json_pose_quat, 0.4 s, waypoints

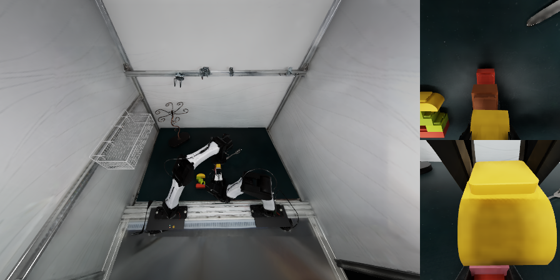R 251 0 44, 97 1 -26, 1 -100 -1, 31. L 285 -5 122, 3 -4 -100, 1 -100 4, 31. Camera -133 65 886, 64 -1 -77, -2 -100 0
{"right": {"position": [0.251, 0.000, 0.044], "rotation": [0.005, -0.794, -0.002, -0.608], "gripper": 0.031}, "left": {"position": [0.285, -0.005, 0.122], "rotation": [0.018, 1.000, 0.005, 0.016], "gripper": 0.031}}

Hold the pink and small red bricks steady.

{"right": {"position": [0.251, -0.001, 0.044], "rotation": [0.005, -0.793, -0.006, -0.609], "gripper": 0.000}, "left": {"position": [0.283, -0.002, 0.105], "rotation": [0.016, 1.000, 0.005, 0.012], "gripper": 0.000}}
